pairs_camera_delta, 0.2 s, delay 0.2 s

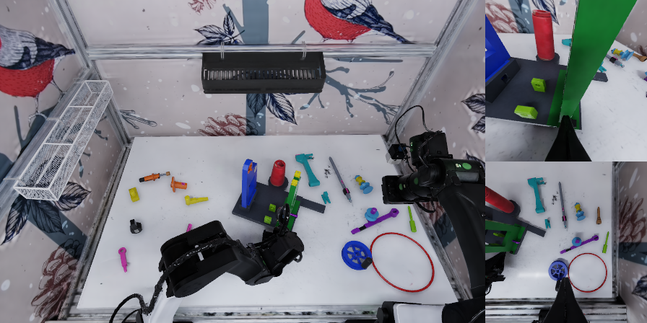R 392 88 749, -1 27 96, 100 -1 1, 0. L 132 214 907, 28 -37 89, 96 14 -24, 0. Camera 876, 0 -65 -76

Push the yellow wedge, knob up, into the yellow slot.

R: position x=+0 y=+0 z=+0 rotation rx=+0.1 ry=+0.0 rz=+0.0 | L: position x=-7 y=+12 z=-4 rotation rx=-0.4 ry=+0.1 rz=+0.6
